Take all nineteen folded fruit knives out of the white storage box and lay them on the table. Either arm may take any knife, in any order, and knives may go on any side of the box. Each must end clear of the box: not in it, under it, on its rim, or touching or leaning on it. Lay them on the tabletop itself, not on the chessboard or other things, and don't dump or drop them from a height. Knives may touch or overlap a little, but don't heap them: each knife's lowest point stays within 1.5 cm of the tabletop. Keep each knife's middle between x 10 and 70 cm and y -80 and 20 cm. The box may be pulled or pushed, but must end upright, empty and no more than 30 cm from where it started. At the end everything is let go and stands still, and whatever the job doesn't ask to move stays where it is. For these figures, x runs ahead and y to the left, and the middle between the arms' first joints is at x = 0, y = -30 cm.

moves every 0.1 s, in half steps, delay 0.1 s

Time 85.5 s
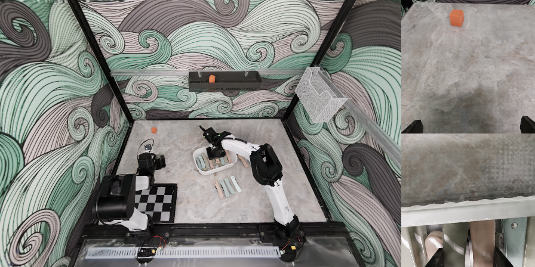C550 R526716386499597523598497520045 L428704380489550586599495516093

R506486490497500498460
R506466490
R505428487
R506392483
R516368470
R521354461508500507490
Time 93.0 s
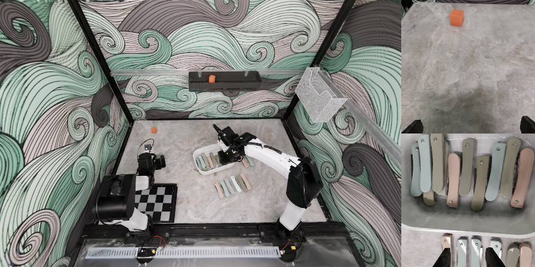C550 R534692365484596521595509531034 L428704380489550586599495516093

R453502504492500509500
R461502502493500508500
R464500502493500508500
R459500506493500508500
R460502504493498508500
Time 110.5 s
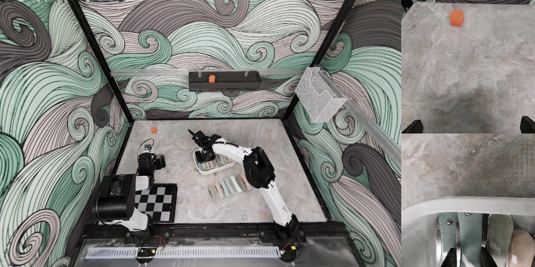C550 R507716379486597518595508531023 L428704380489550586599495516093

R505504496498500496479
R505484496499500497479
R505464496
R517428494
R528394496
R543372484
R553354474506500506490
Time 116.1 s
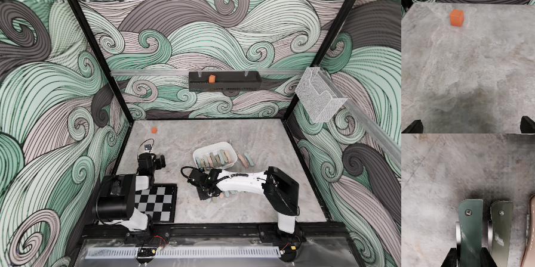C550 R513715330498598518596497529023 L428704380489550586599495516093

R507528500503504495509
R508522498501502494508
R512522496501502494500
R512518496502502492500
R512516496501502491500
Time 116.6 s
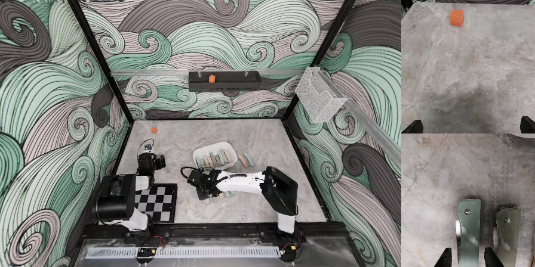C550 R511716330495598520596499529032 L428704380489550586599495516093

R514484497500502493500
R515454498500502493500
R520412514501502494500
R525378529
R547374558505506496504
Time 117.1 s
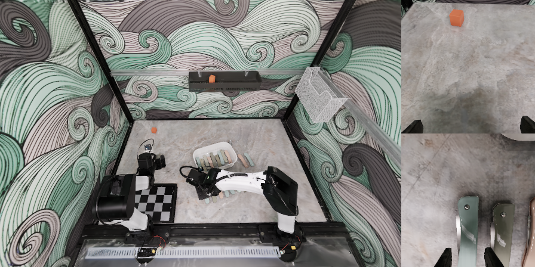C550 R511714330498598519596497529032 L428704380489550586599495516093

R570388582505508491500
R584432585502508485500
R582464577501506482500
R574480568500502484500
R549488543501498487500
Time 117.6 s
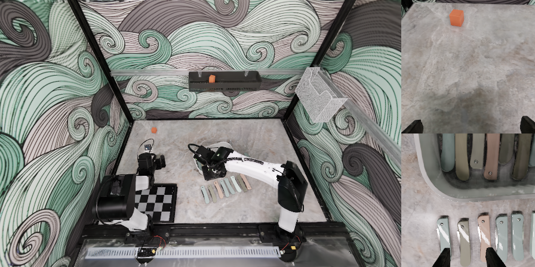C550 R520695347499597523598496522034 L428704380489550586599495516093

R545488550502498489500
R545492557503500490500
R553494571503502490500
R543500556502502489500
R543500556502502489500
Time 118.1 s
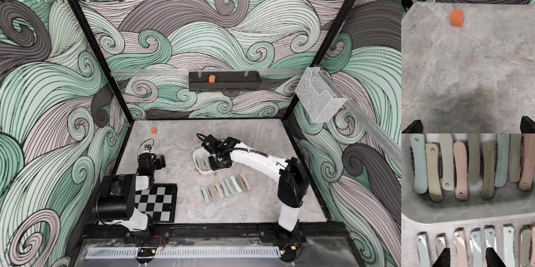C550 R529692358503597525598493519034 L428704380489550586599495516093

R541500555500500488500
R544498559502502489500
R538500546501502491500
R534502537501500491500
R525502532500500493500
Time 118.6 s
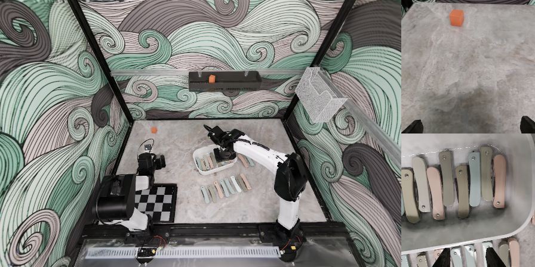C550 R536691368507596526598489516034 L428704380489550586599495516093

R524502533500500493500
R525502532500502493500
R525502524498502492500
R521502520498500492500
R519504519497500493500
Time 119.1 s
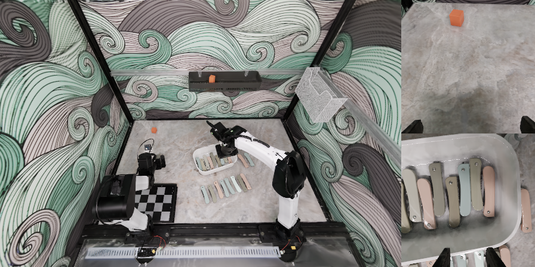C550 R538691373508596527598488515035 L428704380489550586599495516093

R520504517497500493500
R522504518499502495500
R519504516499502495500
R514504511
R511504509
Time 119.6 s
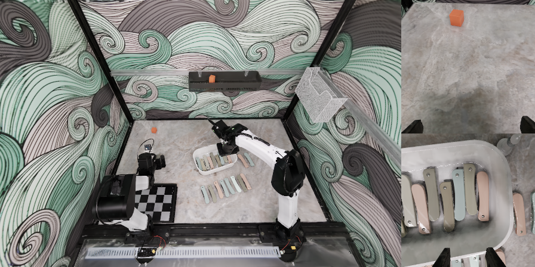C550 R540690376509596527598487515035 L428704380489550586599495516093

R510506506
R511506504
R511506504
R511506504
R510504503
R506502501
hold
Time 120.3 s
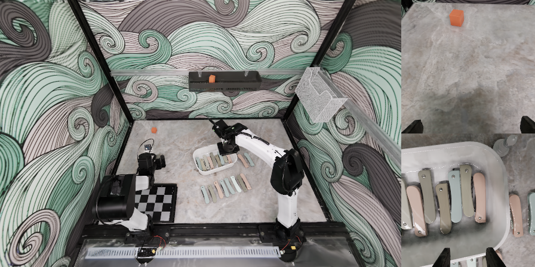C550 R542691377511596526598485515035 L428704380489550586599495516093

hold
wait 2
R483514513498498503500
R465528523497496505500
R447544534494494510500
R434554535492494514500
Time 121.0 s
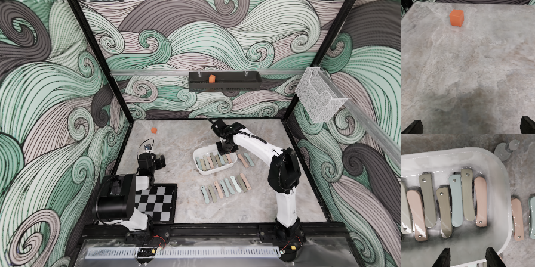C550 R540693379511596526598485515035 L428704380489550586599495516093

R431550533492494516500
R426548535494492517500
R424548534496492519500
R430544530496492519500
R437554523496494514500
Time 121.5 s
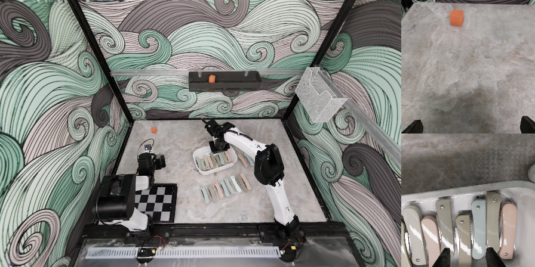C550 R530704388506597522598490518035 L428704380489550586599495516093

R443564517496496511500
R450566510499496509500
R456566504499496509500
R464550497499496509500
R471544494499498509500
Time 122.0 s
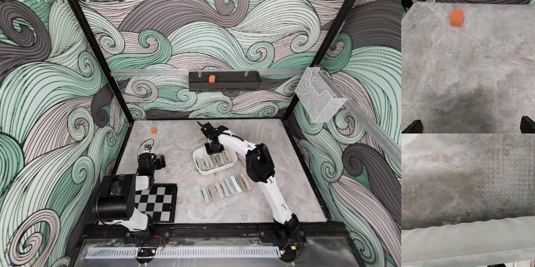C550 R525715392503598521598493519035 L428704380489550586599495516093

R484536492499498506500
R491530495497498505500
R492522493495498504500
R491518492495498504500
R489518491495498504500
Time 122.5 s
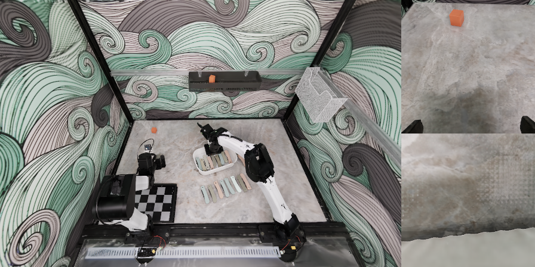C550 R524718393502597522598493519035 L428704380489550586599495516093

R487516490495498504500
R487516490495498504500
R487514490497498505500
R491512492497498505466
R494508494498498503466
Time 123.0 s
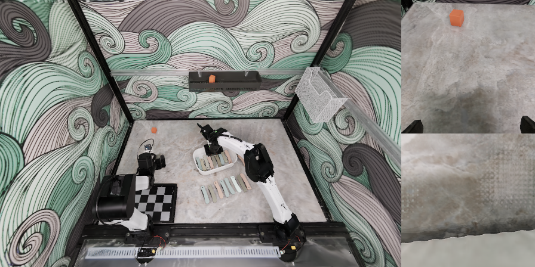C550 R523719393501598522598495519028 L428704380489550586599495516093

R501508494497500501481
R503508495498500499480
R505486496498500499480
R507464497
R509424493
R508384495
R519364476
R532362454
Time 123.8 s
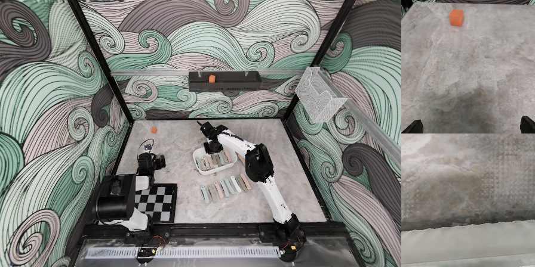C550 R522712393500598521598496520021 L428704380489550586599495516093

R546378435
R547384433
R532412454
R518442474
R510464487
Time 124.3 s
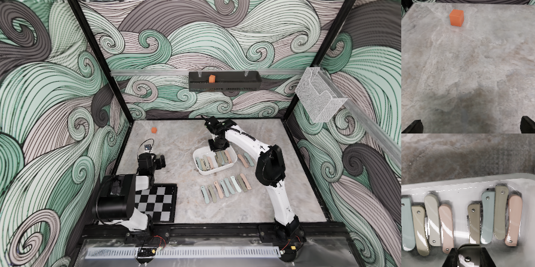C550 R528696384500598520598496520021 L428704380489550586599495516093

R509474489
R508472491
R505470491
R506470494
R502472497
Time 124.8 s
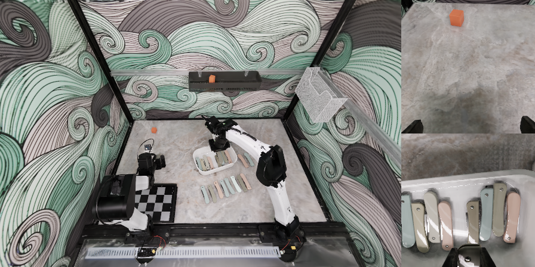C550 R529695383501598519598495520021 L428704380489550586599495516093

R503480499
R500492500
hold
hold
hold
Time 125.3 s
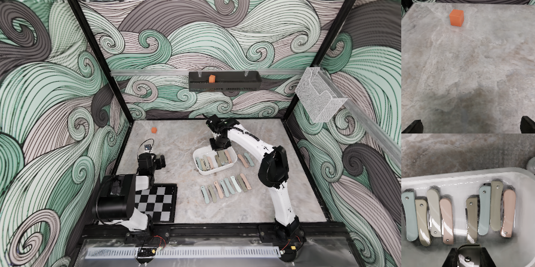C550 R530692383500598521598496520021 L428704380489550586599495516093

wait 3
R526502488
R551502473500496500490
R553498471
R556484480504496505490
R555482486508496507490
R566492472504494505490
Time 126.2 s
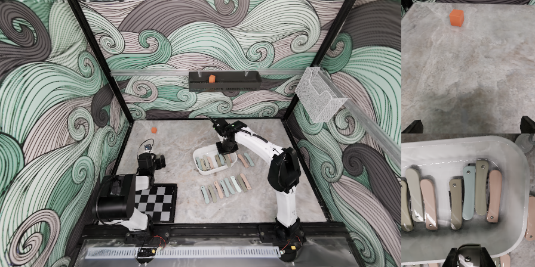C550 R538692377502598518597494522021 L428704380489550586599495516093

R546496481502494504490
R545496483504494505490
R549498480504492505490
R566504467502492504490
R549498480502494504490
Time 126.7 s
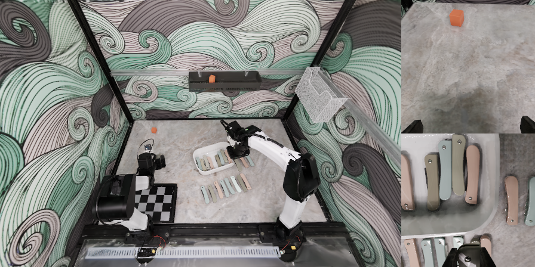C550 R553692369501598518597494524021 L428704380489550586599495516093

R544506485504494505490
R545520480504492505490
R559536468501492503490
R544522482501494503490
R529532494504494505490
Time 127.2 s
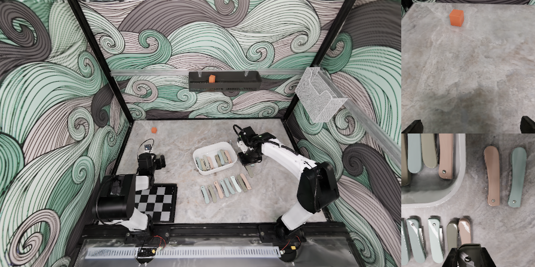C550 R566695362501599517596495526021 L428704380489550586599495516093

R523550497506494506490
R528568489504496505490
R522576495504498505490
R508576510509498505490
R499554518510498506490
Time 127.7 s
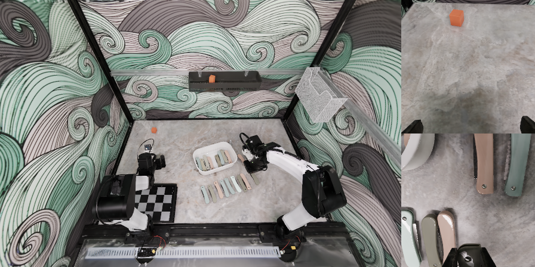C550 R573707357501599515596495528021 L428704380489550586599495516093

R495552520509498505490
R492554521506498506490
R493558515
R495556509
R497534510501500503514
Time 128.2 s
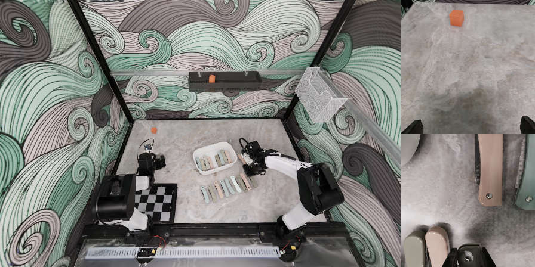C550 R573716358500598519596495529021 L428704380489550586599495516093

R496520511501502503509
R496514507501502503508
R498514503
R499512502
R498510499
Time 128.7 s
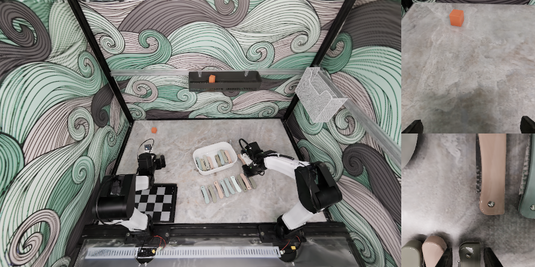C550 R573717359499598521596495529030 L428704380489550586599495516093

R498482499
R498454499
R486416503
R472382511
R443380513499502509504
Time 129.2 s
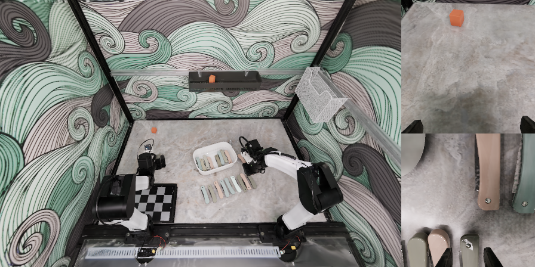C550 R572711361499598520596495529030 L428704380489550586599495516093

R421396506495502513500
R410438498489502514500
R410470498485504514500
R418496500484506511500
R416502503486508512500
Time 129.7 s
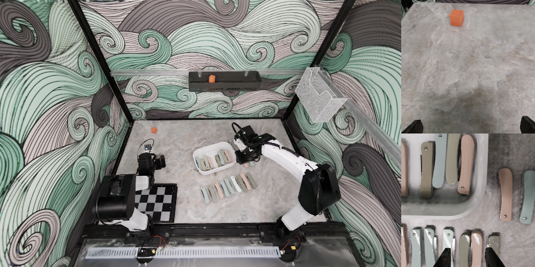C550 R557693366491597523595502530033 L428704380489550586599495516093

R412496510492508514500
R411492516493506515500
R409492520495506516500
R414496518493506515500
R423498515495506513500
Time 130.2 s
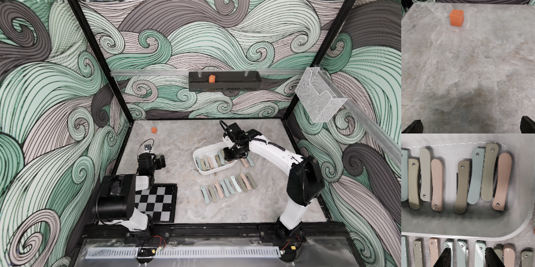C550 R541692369484597520595510529033 L428704380489550586599495516093

R446500507495504509500
R455500505495504509500
R458500508496504507500
R455500508496504507500
R456502506496502507500
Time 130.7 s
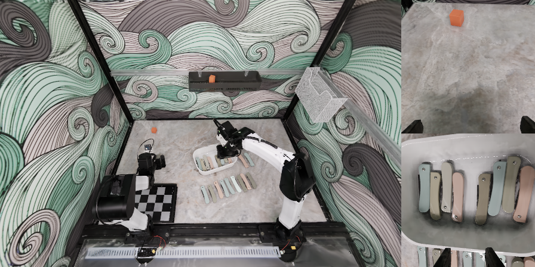C550 R532691371480596520595515527033 L428704380489550586599495516093

R466504503495502504500
R470504503495502504500
R470504503
R468504502
R468504502495500504500
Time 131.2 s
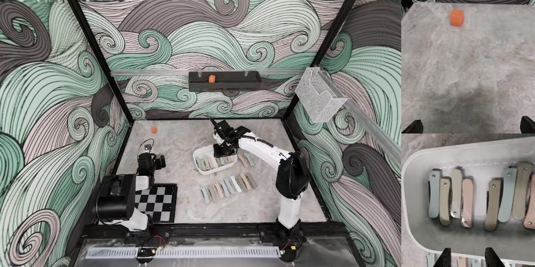C550 R528691372478595520595517526033 L428704380489550586599495516093

R474506501
R479506499
R484506500
R484506500
R485506498
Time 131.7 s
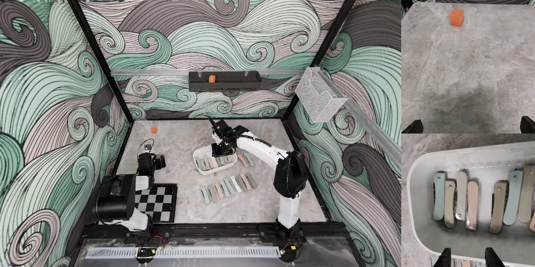C550 R526691373477595519595518526033 L428704380489550586599495516093

R485506498
R488506497
R494504499
hold
hold
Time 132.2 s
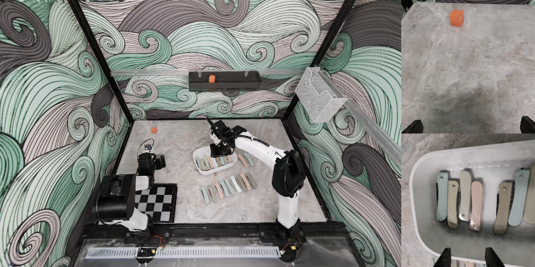C550 R524692372476596518595519526033 L428704380489550586599495516093

hold
R497522505
R497546510
R495574513498500499500
R495598513496500500500
R496588511
R495582513
